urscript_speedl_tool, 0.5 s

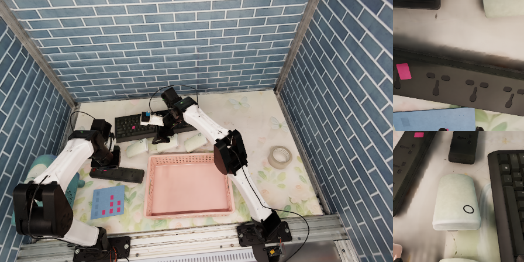R -196 777 523, -72 68 -12, -18 -1 98, 87. L -352 804 378, 0 100 8, 100 0 9, 23. Camera 904, -1 82 57, 100 1 0

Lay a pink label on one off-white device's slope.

speedl(in_tool([0.000, 0.000, -0.002, -0.01, -0.01, 0.00]), a=5) # right
rq_move(10) # right
speedl(in_tool([-0.096, -0.026, -0.003, 0.01, -0.08, -0.07]), a=5) # left
rq_move(189) # left
